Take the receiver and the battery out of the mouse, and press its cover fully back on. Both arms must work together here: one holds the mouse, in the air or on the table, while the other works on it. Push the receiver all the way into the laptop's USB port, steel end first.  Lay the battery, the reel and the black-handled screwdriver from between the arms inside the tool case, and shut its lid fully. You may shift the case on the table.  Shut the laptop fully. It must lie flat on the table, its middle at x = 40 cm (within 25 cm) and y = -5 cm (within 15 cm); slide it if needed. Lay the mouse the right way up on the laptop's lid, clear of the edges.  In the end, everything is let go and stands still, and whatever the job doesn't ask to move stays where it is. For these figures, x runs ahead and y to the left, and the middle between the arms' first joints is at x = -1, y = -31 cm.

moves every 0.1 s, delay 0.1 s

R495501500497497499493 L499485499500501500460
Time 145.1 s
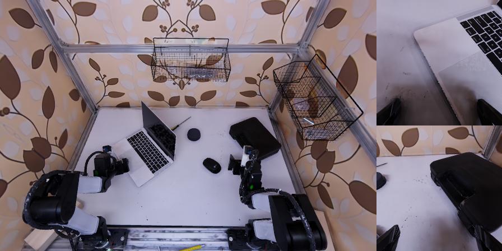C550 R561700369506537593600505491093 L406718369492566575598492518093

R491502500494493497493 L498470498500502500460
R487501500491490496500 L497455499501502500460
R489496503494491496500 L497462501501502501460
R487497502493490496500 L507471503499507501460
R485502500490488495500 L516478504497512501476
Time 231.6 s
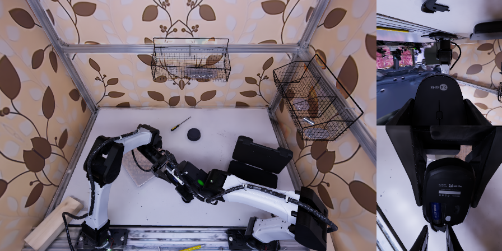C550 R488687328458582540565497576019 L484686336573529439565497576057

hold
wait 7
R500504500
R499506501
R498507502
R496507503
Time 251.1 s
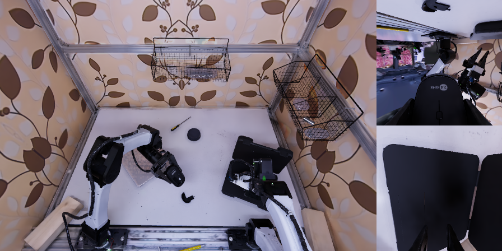C550 R561701333501590544536459584021 L484686335574528439565497576057

R463493482475512514500
R460492482475511515500
R458492482475510516500
R457488484485509513500
R457484487494509509500
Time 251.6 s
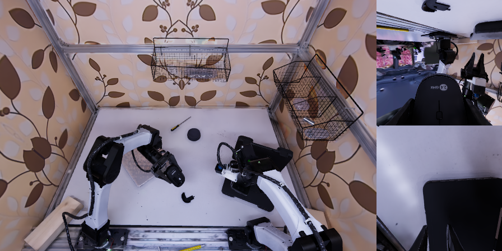C550 R545697330487597518547490588021 L484686335574528439565497576057

R457481489502509505500
R471484494503510503500
R474484498505512503500
R473483503507513504500
R464479504509512506500
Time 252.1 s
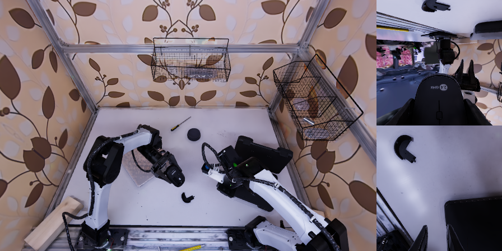C550 R529692326480596519550494586021 L484686335574528439565497576057

R472481507509510505500
R472481509509512507500
R469481509508512508500
R462479509509511510500
R469482509508509509500
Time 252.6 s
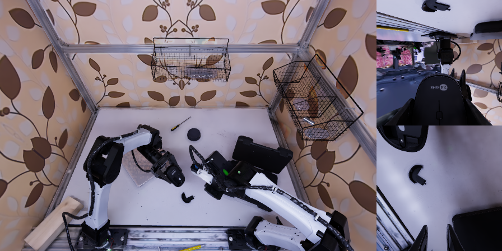C550 R515686325474592527556491582021 L484686335574528439565497576057

R468482511507510511500
R465482511506510513500
R459480511506509515500
R467482510506507513500
R473491513505507510500
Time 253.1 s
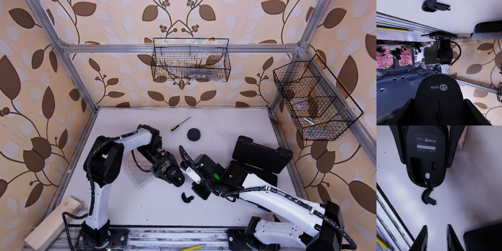C550 R502682325464587533561496579021 L484686335574528439565497576057

R477498515505506508500
R479503515504505506500
R483504513504504505500
R488507511503504503500
R491508509503503502500
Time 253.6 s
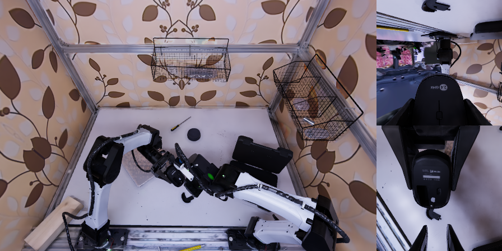C550 R495682329458583537564499577021 L484686335574528439565497576057

R492509508502503501500
R493509508502503500500
R493509508502502500500
R494510507502502500500
R496508506502502500500
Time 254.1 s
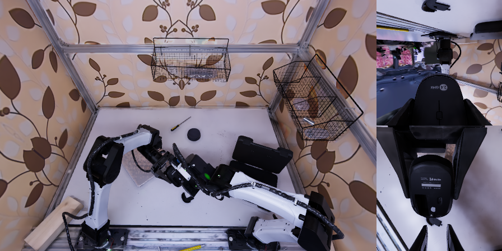C550 R492684330457582537565500576021 L484686335574528439565497576057

R498505505502502500500
R498503505502502500500
R499503504
R499503504
R500504503
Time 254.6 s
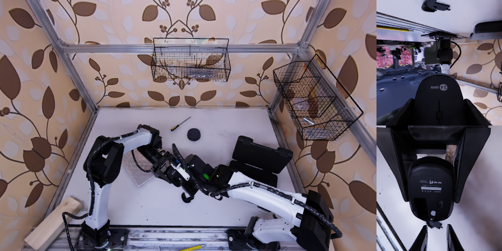C550 R492685331457582537565500576021 L484686335574528439565497576057

R500504503
R501502503
hold
hold
hold
